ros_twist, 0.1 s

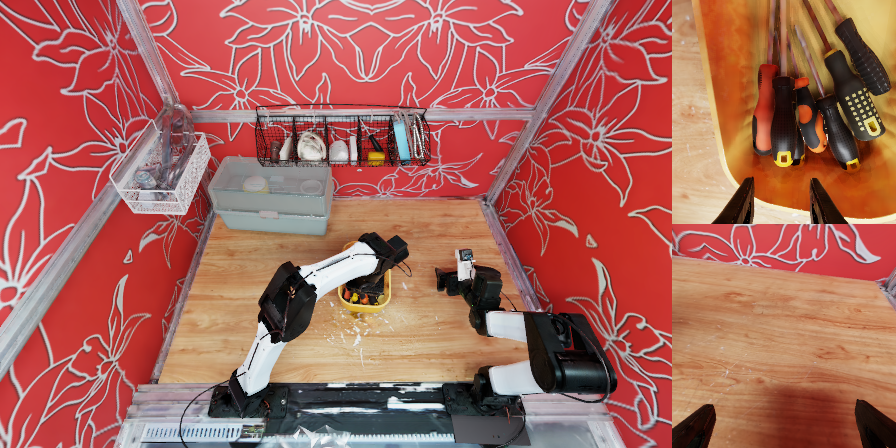R 357 -300 79, 91 8 -42, 12 -99 6, 93. L 281 9 94, 17 16 -97, -11 -98 -18, 38. Camera -142 77 892, 65 0 -76, -1 -100 0

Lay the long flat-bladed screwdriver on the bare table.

right_twist: {linear: {x: 0.000, y: 0.000, z: 0.000}, angular: {x: 0.00, y: 0.00, z: 0.00}}
right_gripper: {position: 0.093}
left_twist: {linear: {x: -0.016, y: 0.017, z: -0.064}, angular: {x: 0.02, y: 0.02, z: 0.00}}
left_gripper: {position: 0.037}
